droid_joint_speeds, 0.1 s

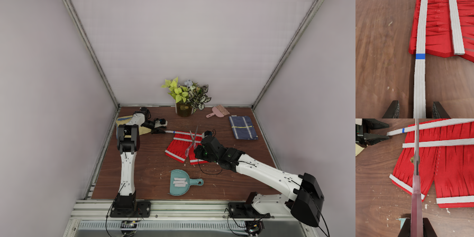R joints 48 77 56 -28 7 55, 258 -40 167, 52 41 -75, 0 -88 -48, 9. L joints -2 147 117 -56 53 95, 494 163 25, 2 -80 -60, -99 6 -12, 34. Camera -98 64 895, 63 0 -78, 0 -100 0

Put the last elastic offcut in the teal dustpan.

[0.00, 0.00, 0.00, 0.00, 0.00, 0.00, 1.00, 0.00, 0.02, 0.03, -0.01, 0.00, 0.00, 0.64]
